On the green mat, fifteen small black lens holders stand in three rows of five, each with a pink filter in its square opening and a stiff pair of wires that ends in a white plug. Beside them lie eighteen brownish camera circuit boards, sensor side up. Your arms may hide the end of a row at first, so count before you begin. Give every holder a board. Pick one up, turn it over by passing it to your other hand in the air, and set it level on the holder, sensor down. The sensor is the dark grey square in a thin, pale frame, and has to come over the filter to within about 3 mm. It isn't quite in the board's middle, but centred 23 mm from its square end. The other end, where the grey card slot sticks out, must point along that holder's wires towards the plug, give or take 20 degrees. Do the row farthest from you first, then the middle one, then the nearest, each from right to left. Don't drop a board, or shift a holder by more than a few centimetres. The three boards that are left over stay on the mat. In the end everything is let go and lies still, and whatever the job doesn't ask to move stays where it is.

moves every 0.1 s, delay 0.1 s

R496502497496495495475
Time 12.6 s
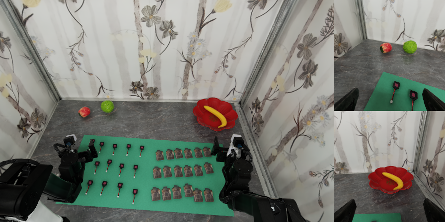C548 R568671370508503600600501492095 L405690374478520595597493524095

R492504494491490490474
R487505489488486486486
R482506486487483484500
R478512486485482483500
R476516485483481483500
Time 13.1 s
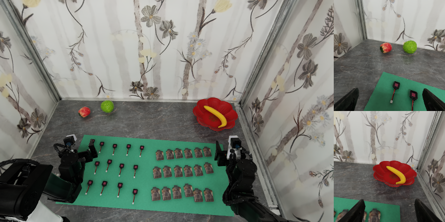C548 R564673366495515599599487507070 L405690374478520595597493524095

R476515484483481483500
R476514482484481482500
R476514481484481482500
R475516480484481482500
R474516480484481483500
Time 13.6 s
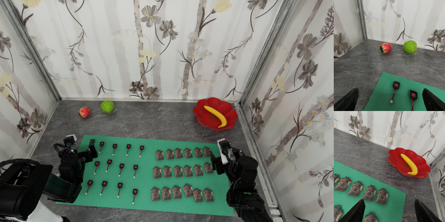C548 R557678359480537591591472532070 L405690374478520595597493524095

R475515479484481483500
R476513478484481483500
R477511477485481483500
R478512477485481483500
R480514477485481482500
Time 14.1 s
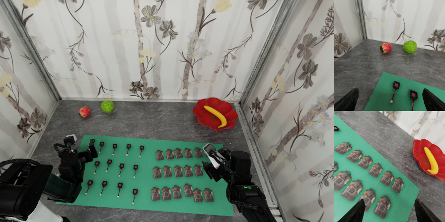C548 R547683352469558575573465558070 L405690374478520595597493524095

R482516477485482482500
R483517477484483481500
R484517477485483481500
R485516478485484481500
R487516478485484481500
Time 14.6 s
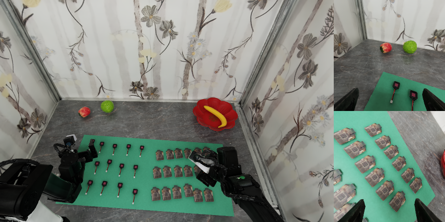C548 R538690345467578554549465580070 L405690374478520595597493524095

R488516479485484482500
R489517479485484482500
R490518478485484481500
R490518478485484481500
R492517480486485482500
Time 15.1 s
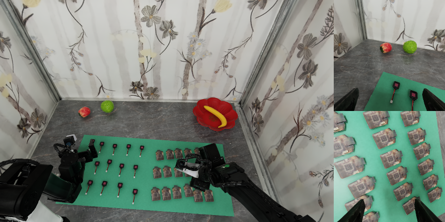C548 R530697338475592531523474594070 L405690374478520595597493524095

R497512485489489486500
R500511487490490487500
R501509488490490488500
R499509488490489488500
R501506489492492490500
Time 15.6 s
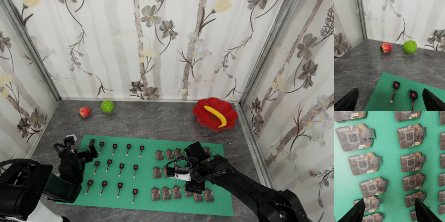C548 R527703335485597517507484598070 L405690374478520595597493524095

R503505490491492490500
R504505491491491489500
R503507491489489488500
R504506489490490489500
R506505489490491489500
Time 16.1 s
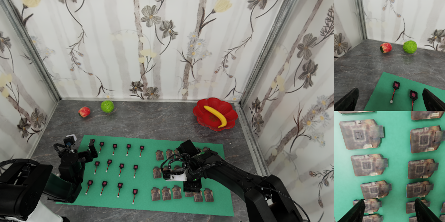C548 R526706335493599509496491599070 L405690374478520595597493524095

R507504488490491489500
R507503489491493491500
R507501489493494493500
R508499489494496494500
R507498490495497495500
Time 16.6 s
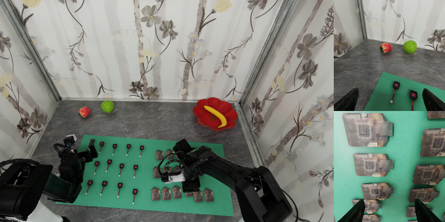C548 R526708335498600504489496599070 L405690374478520595597493524095

R506498491495498495500
R506498491495498496500
R505499491496498496500
R505500492496499497500
R503500494497499498500
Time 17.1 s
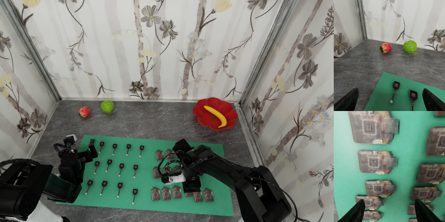C548 R527707333501600501487499599070 L405690374478520595597493524095

R502500497
hold
hold
hold
hold
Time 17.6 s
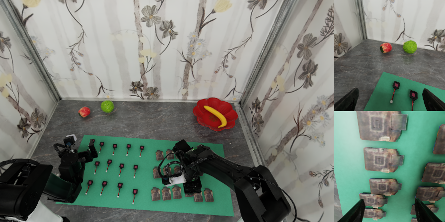C548 R527707332502600499487501599070 L405690374478520595597493524095

R500504499501501500500
R501509496
R502515495501502500500
R502519494
R501518496501503501500
R500515499502503501500
R499514500501503501500
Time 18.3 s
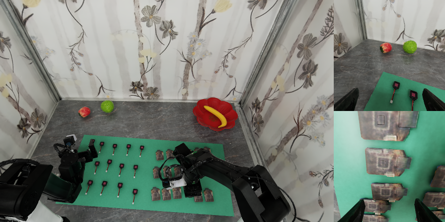C548 R528711331502600499487501599070 L405690374478520595597493524095

R499514500
R500512499
R501511498
R500510498
R500510498
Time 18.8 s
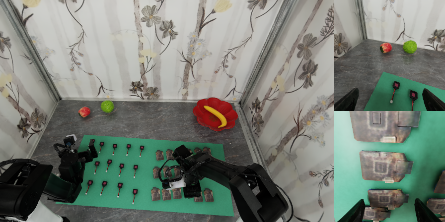C548 R528714331502600500487501599070 L405690374478520595597493524095

R501510498
R501509497
R501507498
R501506497
R501506497
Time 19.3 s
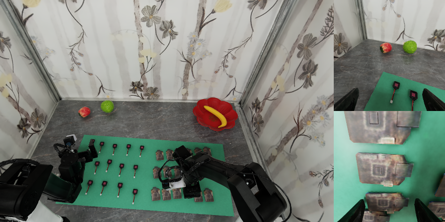C548 R528715331502600500487500599070 L405690374478520595597493524095

R501506497
R501506497
R501504497
R500502499
hold
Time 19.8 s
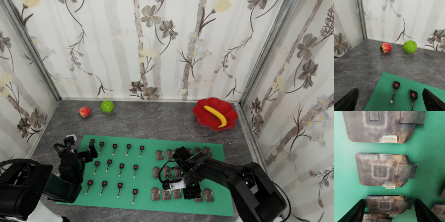C548 R528716330502600500489501599070 L405690374478520595597493524095

hold
hold
hold
hold
R500500499500500500473
R500500499500500500473
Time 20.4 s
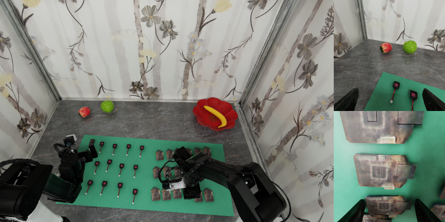C548 R528716331502600500489500599057 L405690374478520595597493524095

R500500499500500500486
R500500499500500500492
R500500499500500500492
R500500499500500500492
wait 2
R501493499
R500486499
R500475499
R500464500
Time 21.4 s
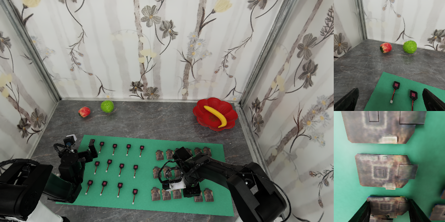C548 R529716329503600498489502599051 L405690374478520595597493524095

R497463505505498505490 L505498498497505494488
R496468505509496509490 L510496495493510488488
R497473503511494511490 L517492492491514483494
R497477501512493511490 L522493490489516481500
R492476504513492512490 L529500489484517480500
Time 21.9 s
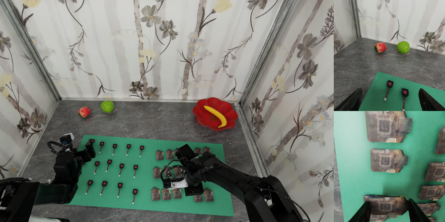C548 R528705328495600507486493599051 L408685372490523597597481514084

R489475506514492513490 L532504487480517479500
R486473508515491514490 L533502485479516478500
R485473508516491514490 L532501483478515478500
R484472508516491514490 L532501481477513478500
R483472508516491514490 L531500480476512479500
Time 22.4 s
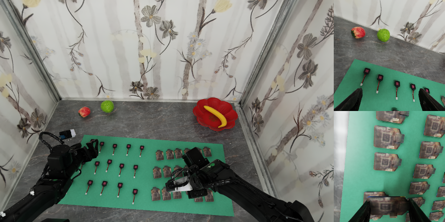C548 R526698328480596520480476595051 L419681368517541590591459502084

R481472508517491514490 L532497479476511479500
R481471508517491514490 L533494479477511479500
R480470508518491515490 L533492478477510479500
R479468509518491515490 L534490478477510480500
R479468509519491515490 L534488478476509480500
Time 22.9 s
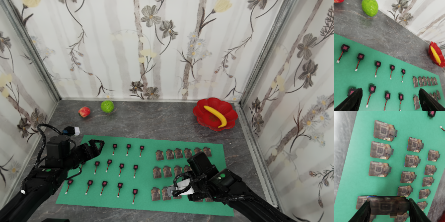C548 R522692327466588532476459588051 L430678362538556574579439505084

R478467510519491515490 L533488478475508481500
R478466510519492515490 L533490477473507482500
R477464510520492516490 L532491476473507482500
R477463510521492516490 L532490476472506483500
R477462510521492516490 L531489475472505483500
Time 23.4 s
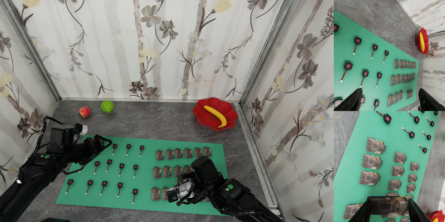C548 R517686326452577541474443578051 L441672356556564553566427518084

R477460510521492516490 L532488475471504484500
R476459511522492516490 L531487475471504485500
R476458510522492517490 L531486475470504485500
R476457510523492517490 L530486475470503486500
R477455509523492517490 L530486474469503487500
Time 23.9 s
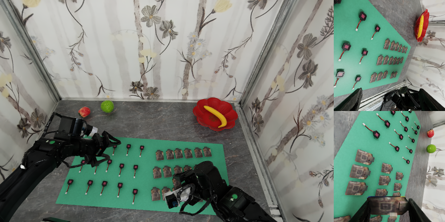C548 R511680326439564547475428565051 L453667350569566530555426538084

R477452509524492518490 L530485474468502488500
R477451509524493518490 L530484474468502488500
R477450508524493518490 L529484474467501488500
R476449508525493519490 L529484473467501489500
R477447508525493519490 L529483474466501490500
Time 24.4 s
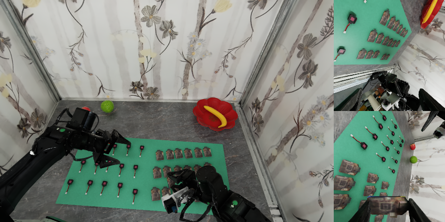C548 R505675326428548550478416549051 L465662344577563506548435560084

R478446508526493520490 L529482474466501491500
R478444507526494520490 L528482475465501492500
R478445506526494520490 L528482474464501493500
R478445506526494520490 L528481474464501493500
R480444506526495520490 L526482475464500494500
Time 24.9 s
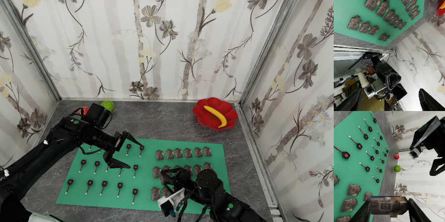C548 R498669326419530550485406532051 L476657338582555484545455578084

R482445506526495520490 L523482476464500495500
R487448504523496518490 L515486482471500497500
R490450505523497519490 L513487484471500497500
R491451504523496519490 L511488484470500497500
R493455503521497517490 L509489485474501497500
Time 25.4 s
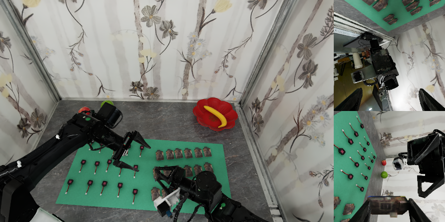C548 R492665327413514548493402516051 L483653334584545470543478588084

R495454503521497517490 L508489486474501497500
R496453503522498518490 L507489487474501497500
R496456504519499516490 L507490488479501498500
R497459504516500514490 L507492488483501499500
R497457505514501513490 L506492489488501499500
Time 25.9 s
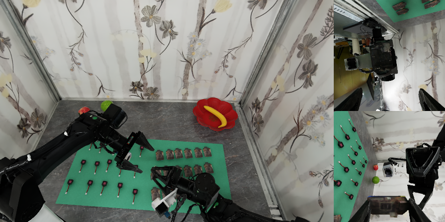C548 R489663327410503544499400507051 L486652331585538462543494590084

R497460506513501512490 L506493490490501499500
R497462506511502511490 L506494491492501499500
R497461507511502511490 L505495491492501499500
R497459506511502511490 L504495491492501499473
R497459506511501511490 L502496491492501499473
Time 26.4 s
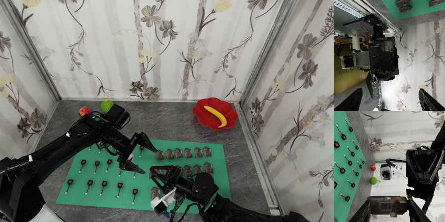C548 R488664328410502544500400505051 L488652331585537461543496590071

R497458506511501511490 L501496491493501499485
R498457506511502511490 L500497491493501499500
R499457506511502511490 L499497490493501499500
R499458505511502511490 L499497490492501499500
R499458505511502511490 L498496490493501499500
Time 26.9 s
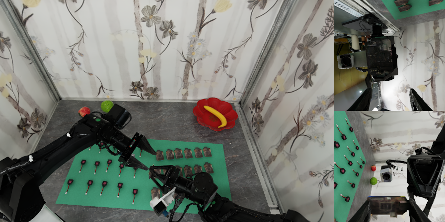C548 R488663328410501544501400505051 L489652331585536461542497590057

R500462504511502510490 L498495491494501499500
R501472503508501508490 L498496493496501500500
R502483502505501505490 L498497494497501500500
R502490501503501503490 L499498496
R501495501 L499499498
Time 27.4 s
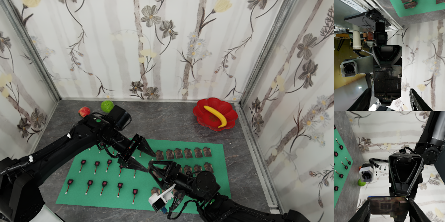C548 R487654329411490544509400496051 L489651329585533459543502590057

R501498501
hold
hold
hold
L500500501501500500467
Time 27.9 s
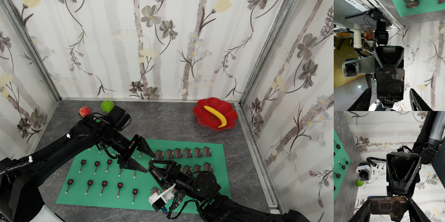C548 R487653329411489544510401495051 L489651328584533458543503590057

L500500501501500500467
L500500501501500500483
L501500501501500500492
L501500501501500500492
L500500501501500500492
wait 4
R500500500499500500525
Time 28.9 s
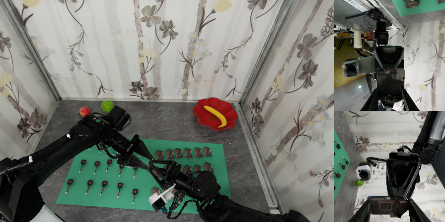C548 R487653329411489544509401495051 L489651328584533458544502590033

R500501500499500500525
R500501500499500500517
R500504500
R500505500
R499505500
R505505498 L495499503
R510506496 L490499506
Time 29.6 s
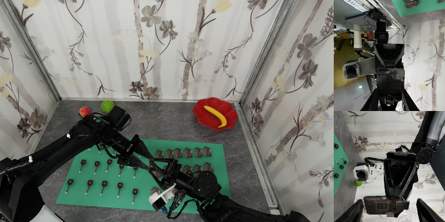C548 R487652329411488544510401494075 L488650328584533458544501590033

R513508495495502496500 L489500506504500502490
R515513495491503493500 L488504508507501504490
R516520497487504490500 L488510509509502507490
R517526500484506487500 L487514510511503508490
R520532505482507485494 L484519513513503509490
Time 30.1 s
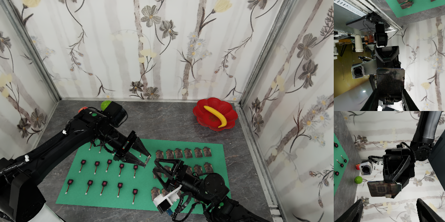C548 R493650326412492548508400499075 L485648330583539461546491588033

R524532507481508484494 L482522515515504510490
R530535511479509483500 L482528521518505512490
R534539512476509482500 L481532525520507513490
R524535507480505486500 L486528519514506510490
R523538505479504486500 L486531520515507511490
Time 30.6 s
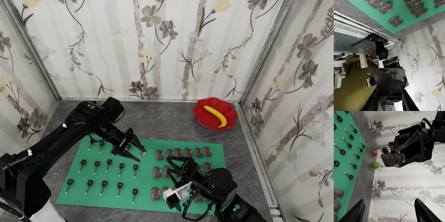C548 R506656332422516561495402518069 L480654338577555467552475582033

R524539504478503485500 L486533521516508511490
R520529503483502489500 L489527518513506510490
R521529504483502488500 L489530521515506510490
R522534504481501487500 L489533524517507511490
R517528502484500489500 L491528521514506509490
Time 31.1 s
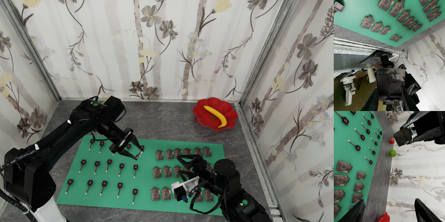C548 R516664336431537562486409538069 L476661343568568472562467572033

R520530503483501489500 L492532525515508511490
R522534503481501488500 L492535527517509512490
R517526501485500490500 L493529523514508510490
R518527503484501490500 L493531524515509511490
R520531502482501489500 L493534526517510512490
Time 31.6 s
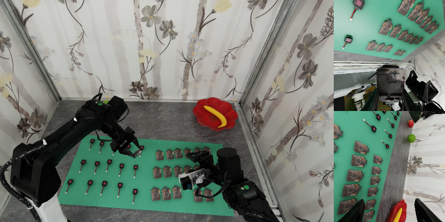C548 R525673341442557559479420556069 L474670349558578478571463560033

R517525502485500491500 L495529522515508510490
R520528503484501490500 L495532523516510511490
R522531503482502489500 L495536524517512513490
R518527502485502491500 L495533520512510511490
R521530503483503489500 L495538521513511513490
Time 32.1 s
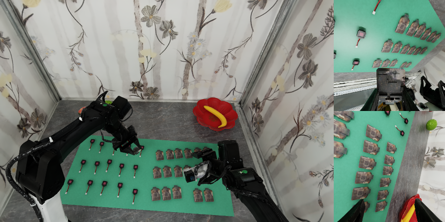C548 R534681347454573551475434571069 L473678356548587488581462544033

R523532503482504488500 L494539523515512514490
R519527502484503490500 L495533519512510512490
R522531502482504489500 L495537519513511513490
R524533501480505488500 L493542521514512515490
R520528500483504491500 L494537517511510513490
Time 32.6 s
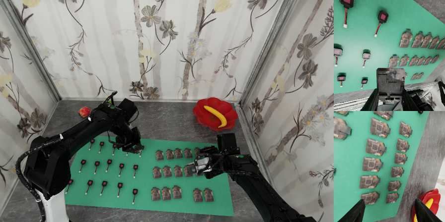C548 R541689352467585541475450583069 L472686362536593496590466527033

R522532499482504490500 L494539518512511514490
R522534497481504489500 L493540519512512515490
R518530497482504491500 L494536516511511513490
R517531494481504490500 L494536515510511514490
R516528491481504491500 L494533513510511514490
